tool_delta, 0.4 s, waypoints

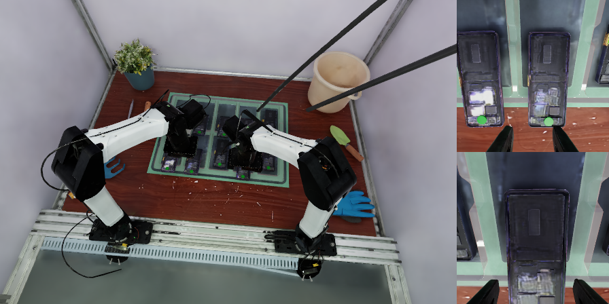R 72 824 388, 0 100 5, 99 0 -11, 67. L -139 771 410, 2 100 5, 99 -1 -10, 36. Camera 872, 2 88 48, 100 -2 0

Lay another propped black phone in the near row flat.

R498501507500499500501 L500500500500500500499
